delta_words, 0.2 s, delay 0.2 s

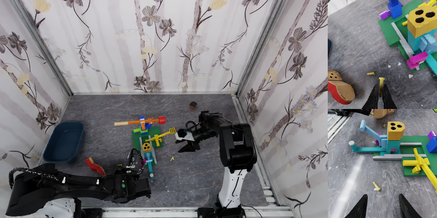R 75 813 427, -79 58 -18, -22 0 98, 44. L -175 816 316, -14 61 78, 94 34 -10, 4. Camera 903, 0 77 64, 100 0 0

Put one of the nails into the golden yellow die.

R close 1 L right 2 up 19 away 8 tipnear 7 cw 12 tipleft 20 close 4
